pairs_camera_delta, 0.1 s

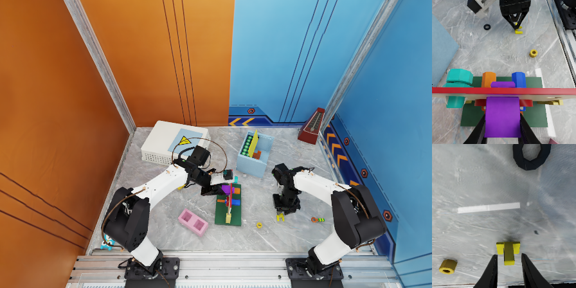R 289 299 875, 0 76 65, 100 3 -4, 30. L 28 189 829, 70 49 52, -7 77 -63, 34. Camera 900, 0 -64 -77

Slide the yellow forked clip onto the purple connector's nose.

R: position x=+0 y=+11 z=+7 rotation rx=-1.0 ry=-0.2 rz=+0.7 grip=+1 | L: position x=+0 y=+0 z=+0 rotation rx=+0.0 ry=-0.1 rz=+0.0 grip=-34
